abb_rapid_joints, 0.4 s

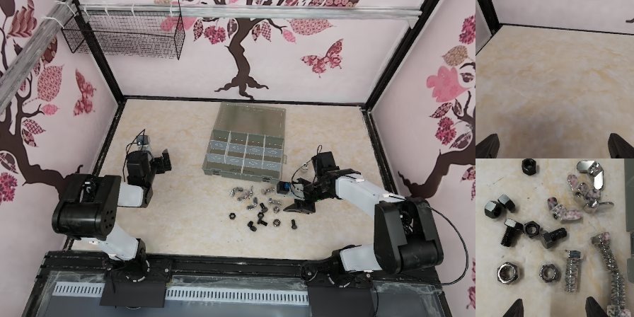R joints 12 80 38 -35 -36 -75, 216 -161 70, 6 62 -79, 100 -1 7, 48. L joints 0 89 21 46 -6 -4, 387 321 93, 91 10 -39, 12 -99 1, 88. Camera -161 0 897, 55 1 -83, 3 -100 0
T_ROB_R: MoveAbsJ [11.7,80.3,37.6,-34.9,-36.0,-75.3], vmax, fine, tool0;
T_ROB_R: g_MoveTo 48.0;
T_ROB_L: MoveAbsJ [-0.4,89.4,20.9,45.9,-5.8,-4.4], vmax, fine, tool0;
T_ROB_L: g_MoveTo 88.2;

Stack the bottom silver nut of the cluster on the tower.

T_ROB_R: MoveAbsJ [18.8,79.6,31.5,-34.1,-38.5,-75.8], vmax, fine, tool0;
T_ROB_R: g_MoveTo 49.1;
